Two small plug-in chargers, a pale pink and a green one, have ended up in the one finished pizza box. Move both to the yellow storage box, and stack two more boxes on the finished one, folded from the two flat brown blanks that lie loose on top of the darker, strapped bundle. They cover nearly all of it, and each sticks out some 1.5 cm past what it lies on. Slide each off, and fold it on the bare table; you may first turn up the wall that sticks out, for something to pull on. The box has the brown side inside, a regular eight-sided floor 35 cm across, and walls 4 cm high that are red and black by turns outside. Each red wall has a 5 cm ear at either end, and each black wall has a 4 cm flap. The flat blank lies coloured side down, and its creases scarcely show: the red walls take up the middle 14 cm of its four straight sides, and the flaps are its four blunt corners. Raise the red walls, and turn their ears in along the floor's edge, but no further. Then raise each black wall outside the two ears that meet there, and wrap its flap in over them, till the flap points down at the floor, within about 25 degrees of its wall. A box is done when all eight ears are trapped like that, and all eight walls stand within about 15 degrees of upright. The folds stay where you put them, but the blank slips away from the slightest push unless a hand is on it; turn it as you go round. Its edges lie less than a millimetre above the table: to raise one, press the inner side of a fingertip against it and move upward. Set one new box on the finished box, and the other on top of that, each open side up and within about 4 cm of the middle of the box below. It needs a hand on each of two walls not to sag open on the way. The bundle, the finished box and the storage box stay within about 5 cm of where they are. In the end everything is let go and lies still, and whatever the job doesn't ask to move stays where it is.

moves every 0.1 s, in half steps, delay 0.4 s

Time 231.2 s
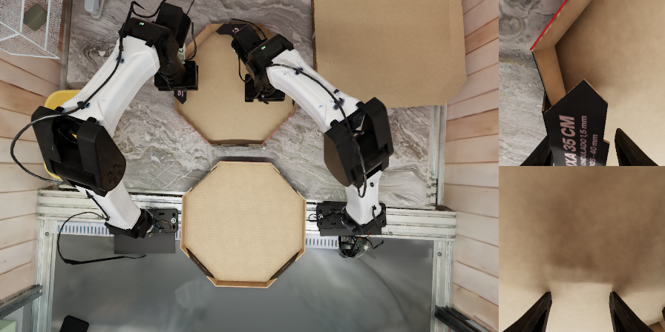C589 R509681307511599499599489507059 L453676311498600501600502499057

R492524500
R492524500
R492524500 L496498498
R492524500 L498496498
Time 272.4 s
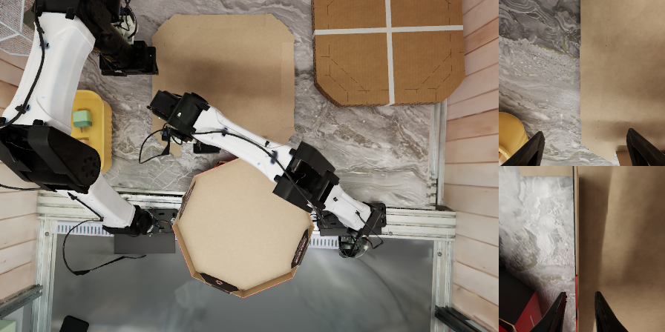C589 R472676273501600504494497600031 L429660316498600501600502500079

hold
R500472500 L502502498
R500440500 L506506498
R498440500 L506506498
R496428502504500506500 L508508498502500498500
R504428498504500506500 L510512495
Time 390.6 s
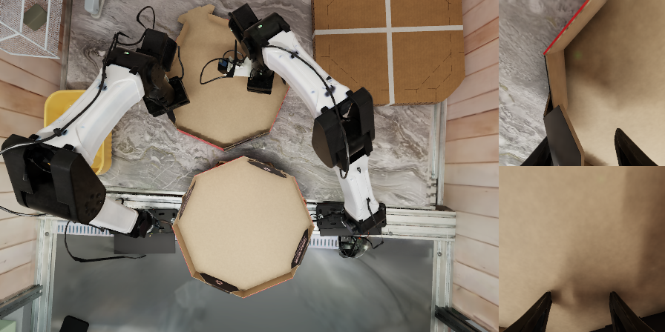C589 R507681317502599511508489599060 L447676298497600500593502537056

R494528494
R494528494
R494528494
R494528494 L498452500
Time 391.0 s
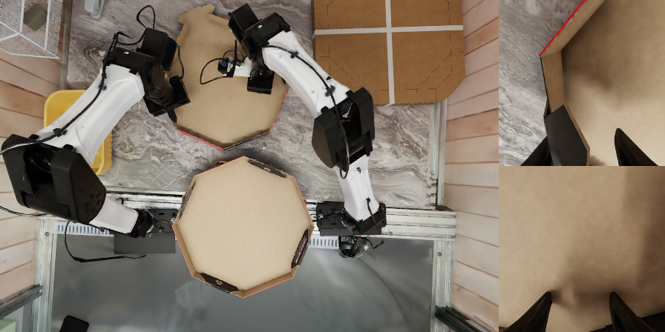C589 R507681317502599511508489599060 L447676299498600501593502537056

R494528494 L500404500500498500495
R494528494 L498398496500498500495
R494528494 L491414484
R494528494 L460444456492500502500
R494528494 L433460445492500502500
R494528494 L417466444494500502500
R494528494 L440502459
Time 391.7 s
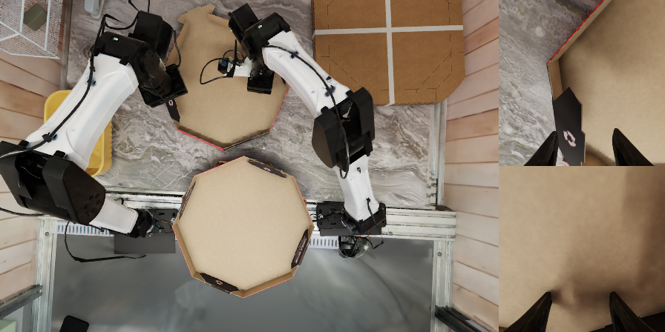C589 R507681317502599511508489599060 L448664303499600504593499537052

R494528494 L479540475
R494528494 L509572490
R494528494 L522582499
R494528494 L522578507
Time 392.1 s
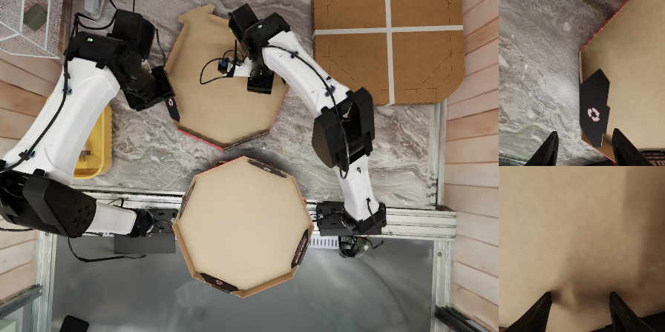C589 R507681317502599511508489599060 L439660298498600503592501538052

R494528494 L516562507
R494528494 L510550505500496500493
R494528494 L504544500500496500493
R494528494 L502542494498496500495
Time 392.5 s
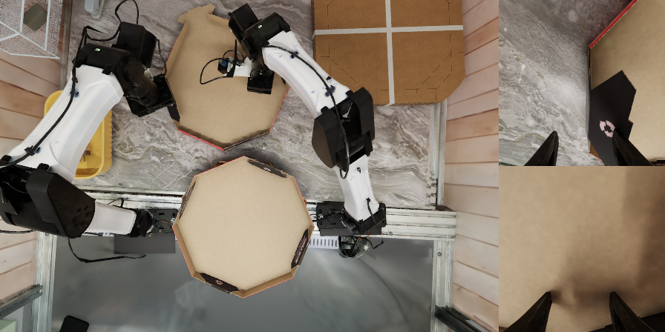C589 R507681317502599511508489599060 L442670297498600500594502535052

R494528494 L499536490
R494528494 L502530492498496502488
R494528494 L503526490496496502489
R494528494 L501522488496496502493
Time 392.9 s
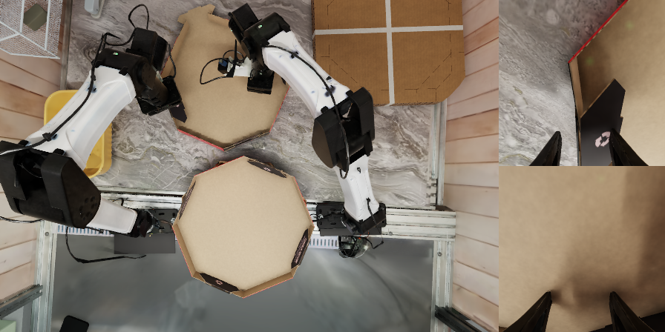C589 R507681317502599511508489599060 L443676299498600502594501535046

R494528494 L497518486494496502492
R494528494 L493514484496496502492
R494528494 L491512482494496502488
R494528494 L491508482496496500492
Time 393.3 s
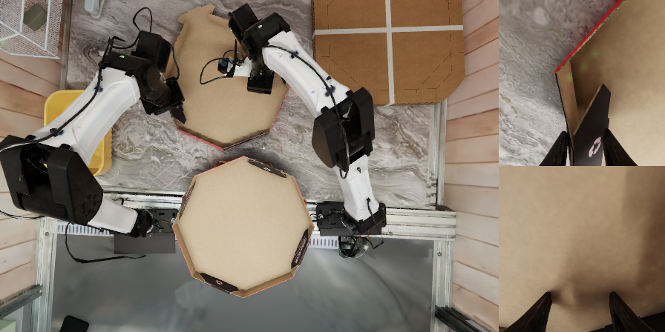C589 R507681317502599511508489599060 L445679299498600503593501535035

R494528494 L491502482496498498487
R494528494 L489498483496498498491
R494528494 L493498484496498496482
R490528495 L495498484496498496486
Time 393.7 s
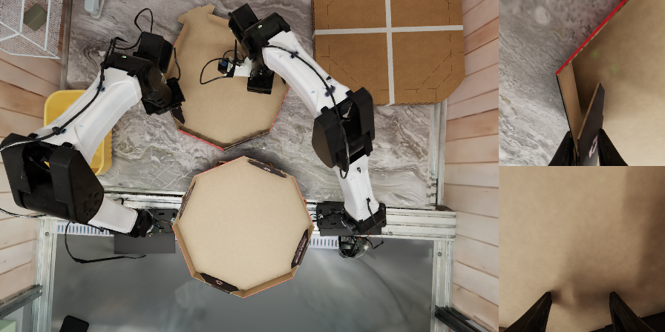C589 R507681317502599511508489599060 L444679299496600503593503536021

R488528493496496500500 L497502486496496496494
R488528493496496500500 L499502486496496494495
R488528493496496500500 L499502486496496494495
R488528493496496500500 L499502486496496494495
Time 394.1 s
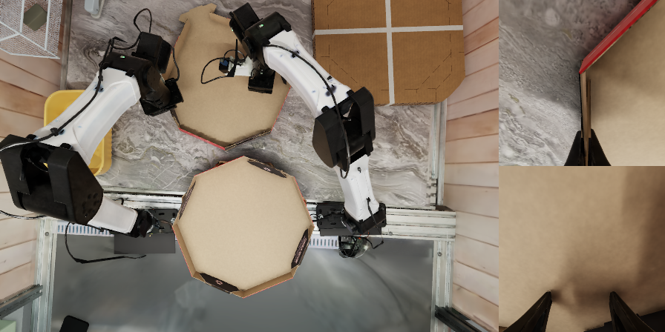C589 R508681317502599511508489599060 L442678299495600502594504535005

R488528493496496500500 L501502486496496496495
R488528493496496500500 L503500486496496496495
R488528493496496500500 L503500486496496496495
R488528493496496500500 L501500486
R488528493496496500500 L501500488
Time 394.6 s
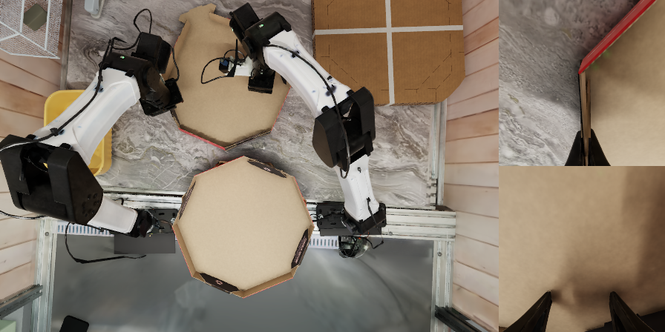C589 R508681317502599511508489599060 L442679299495600502594504535005

R488528493 L501500488
R488528493 L501500490
R488528493 L501500490
R488528493 L501500490
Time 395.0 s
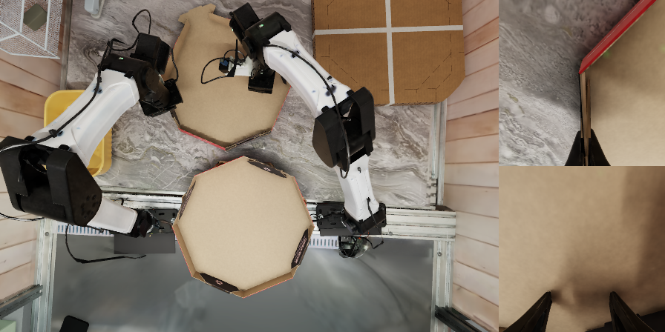C589 R508681317502599511508489599060 L442679298496600503594503535005

R488528493 L502500492
R488528493 L500500492
R488528493 L500500492
R488528493 L500500494
R488528493 L500500494
R488528493 L500500496
R486528493
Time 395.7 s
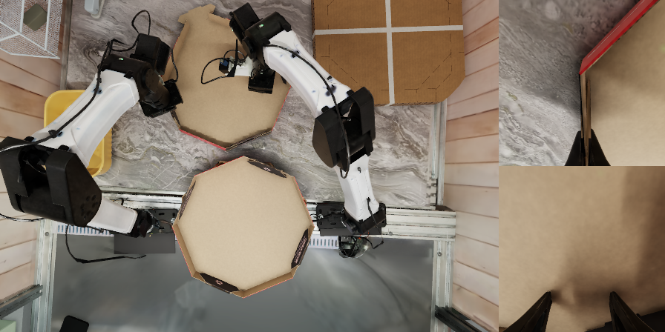C589 R508681317502599511508489599060 L443679298497600502593502536005

R486528493
R486528493
R486528493
R486528493
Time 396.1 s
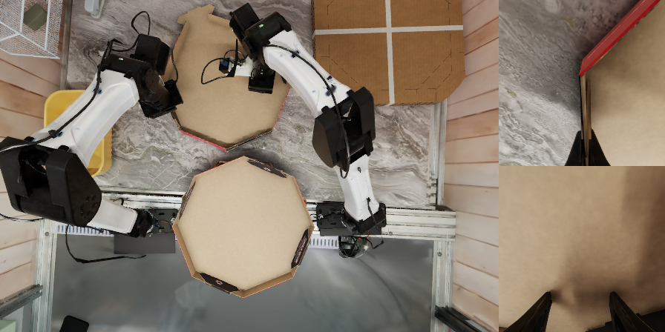C589 R508681317503599511508489599060 L443679297497600501593502537005

R486528493 L496502504
R486528493 L496500504
R486528493 L496500504502504502525
R486528493 L496500506502504502525
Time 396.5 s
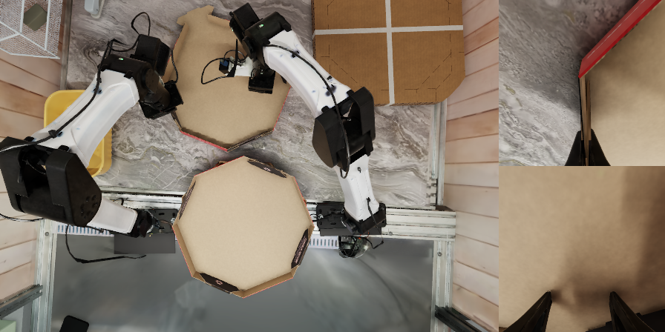C589 R508681317503599511508489599060 L443679297498600500593502537005

R486528493 L496500508504504502520
R486528493 L495502520510504503500
R486528493 L495502522510504505500
R486528493 L495500522510502505500
R486528493 L495500520510502505500
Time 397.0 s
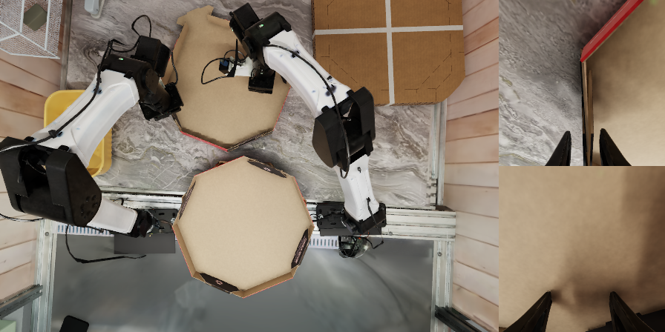C589 R508681317503599511508489599060 L444678294500600496593502538029

R486488493 L495470516508514504500
R486446493 L497442510504528502500
R486408495500498504500 L498414506502538500500
R488370493504498506500 L500394504504542500500
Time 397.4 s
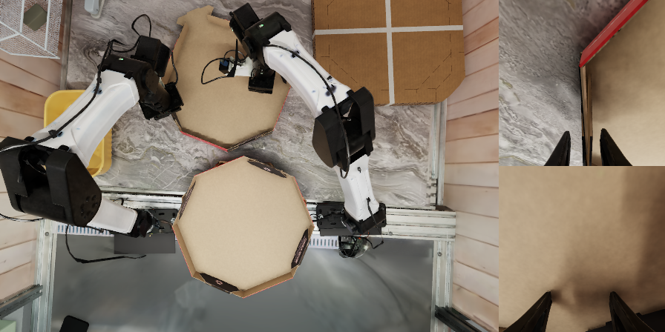C589 R508681317503599511508489599060 L443679296499600499593502537029

R493386482502496506500 L499418526502540500514
R497418476 L498450548498538502514
R501446472 L497482564496534502508
R499450476 L494508570490532503500
